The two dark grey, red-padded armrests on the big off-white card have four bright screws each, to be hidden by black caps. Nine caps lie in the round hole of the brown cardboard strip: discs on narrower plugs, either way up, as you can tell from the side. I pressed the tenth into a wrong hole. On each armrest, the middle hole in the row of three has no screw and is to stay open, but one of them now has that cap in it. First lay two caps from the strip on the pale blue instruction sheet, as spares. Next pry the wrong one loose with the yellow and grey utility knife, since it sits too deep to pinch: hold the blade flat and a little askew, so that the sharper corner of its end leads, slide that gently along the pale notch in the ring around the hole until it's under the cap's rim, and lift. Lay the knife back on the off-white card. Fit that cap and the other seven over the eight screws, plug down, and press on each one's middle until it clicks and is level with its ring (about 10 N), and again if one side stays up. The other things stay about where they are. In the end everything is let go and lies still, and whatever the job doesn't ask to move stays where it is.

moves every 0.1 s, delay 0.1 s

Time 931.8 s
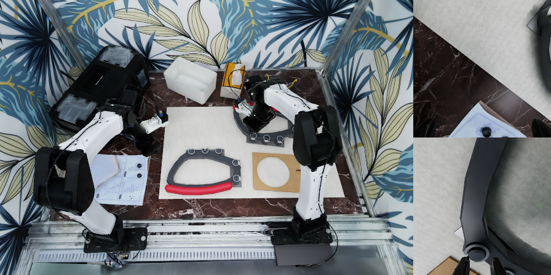C561 R545709374500600500575500566023 L447700355522596515562498422092

R500501497
R501502497
R501501498
R501501498
R501502498
R501501498
hold
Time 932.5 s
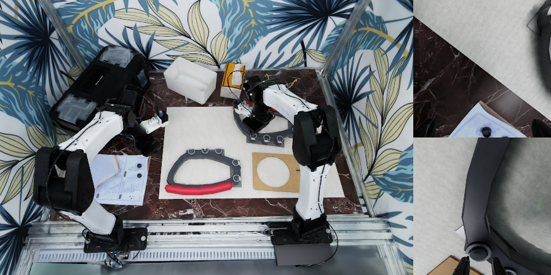C561 R545709373501600499575500566023 L447700355522596515562498422092

hold
hold
hold
R500499501500500500477
R500499501500500500477
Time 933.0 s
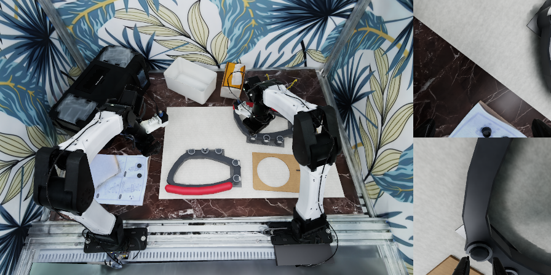C561 R545709372501600499575500566016 L447700355522596515562498422092

R500499501500500500492
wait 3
R499502501
R499504500
R499506500
R499508500
R499510499
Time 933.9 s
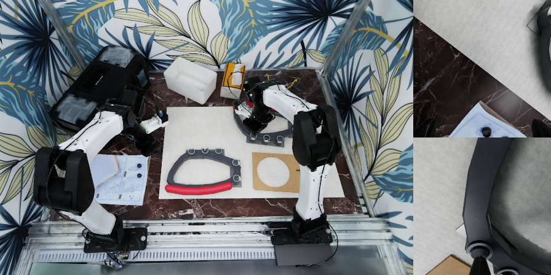C561 R546710372501600498575501566000 L447700355522596515562498422092

R499512499500500500500
R502524491495500498500
R504536484490500497500
R507548474485500495500
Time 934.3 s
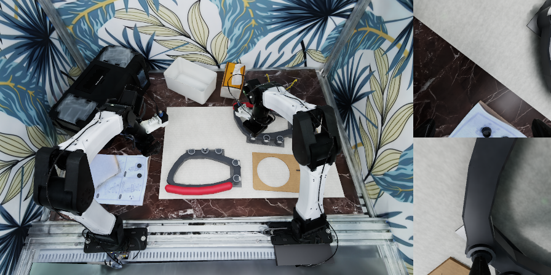C561 R546712371501600497575501566000 L447700355522596515562498422092

R511562463479500494500
R510559463479500494500
R510557464480500494500
R503526485492500498500
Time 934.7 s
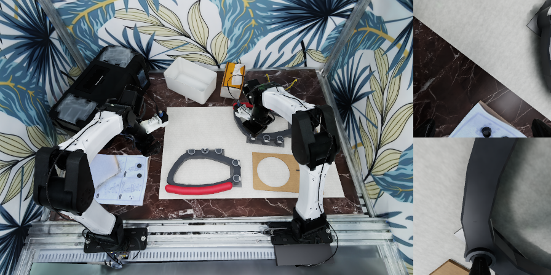C561 R546713371502600496575501566000 L447700355522596515562498422092

R497495505503500501500
R497492505503500501500
R497487504
R498482504
R498477504
R502473502503500501514
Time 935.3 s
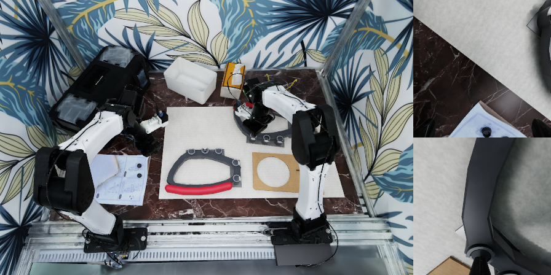C561 R546711372502600497575501566000 L447700355522596515562498422092

R506470500503501501509
R522472497505504503540
R536474498508507504540
R551478496510509506540
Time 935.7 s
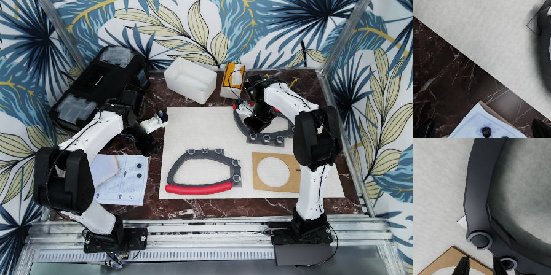C561 R548706371502600497576501565034 L447700355522596515562498422092

R555484496511509507540
R547489499511507507536
R538490502511505507518
R524491506510502506500
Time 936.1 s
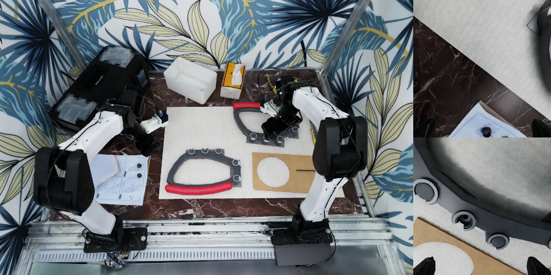C561 R567703368498600502584501554089 L447700355522596515562498422092

R515491506509500505500
R505491506508498504500
R500492505507497503500
R498491505506498502500
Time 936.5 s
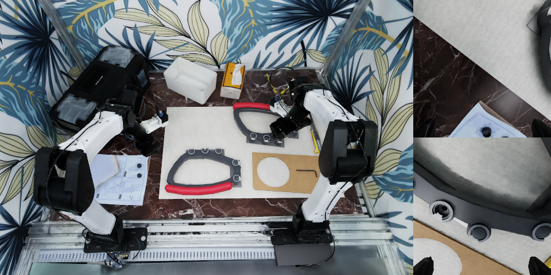C561 R573703368495600505586501551091 L447700355522596515562498422092

R498492505506498502500
R499492505506499502500
R499492505505499502500
R499492504505499502500
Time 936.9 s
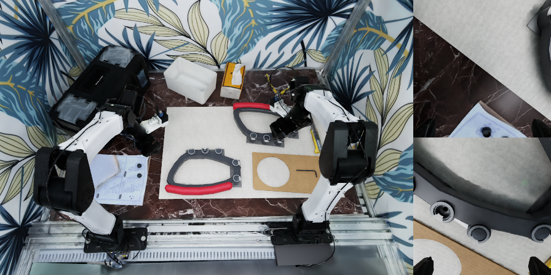C561 R573702368495600507585501552091 L447700355522596515562498422092

R500495503503499501500
R500498502
hold
hold
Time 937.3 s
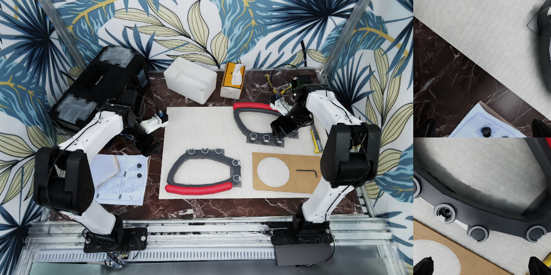C561 R572700369493599511585500553091 L447700355522596515562498422092

hold
hold
hold
hold
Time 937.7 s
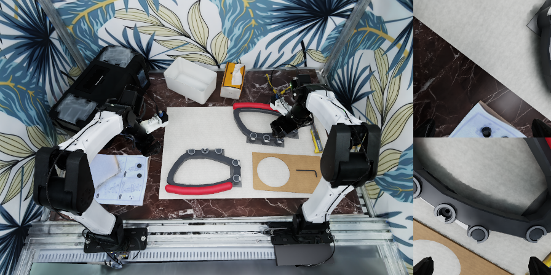C561 R572700369493599511585500553091 L447700355522596515562498422092

hold
hold
hold
hold
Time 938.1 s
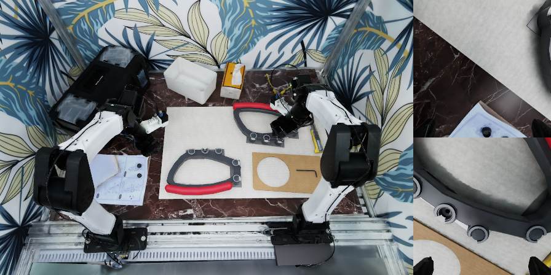C561 R572700369493599511585500553091 L447700355522596515562498422092

hold
hold
hold
hold
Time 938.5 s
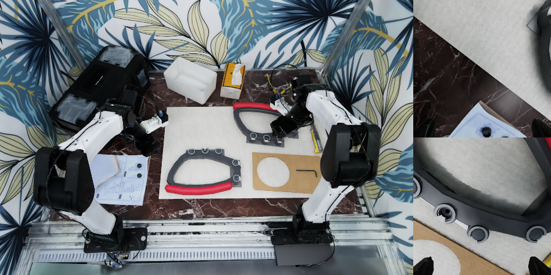C561 R572700369493599511585500553091 L447700355522596515562498422092

done
